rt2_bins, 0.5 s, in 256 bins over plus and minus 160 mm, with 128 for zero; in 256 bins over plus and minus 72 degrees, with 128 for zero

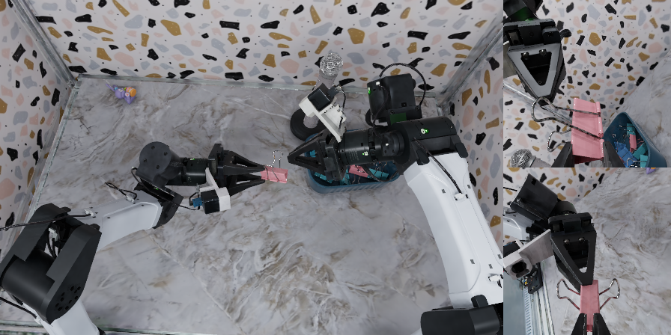R 340 -81 310, 7 86 -51, 80 -36 -49, 4. L 327 -17 254, -3 -99 11, -55 -8 -83, 24. Camera 24 -8 873, 46 1 -89, 6 -100 2

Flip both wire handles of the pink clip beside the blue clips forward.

0 130 154 113 127 126 128 246 128 128 128 128 128 128 209
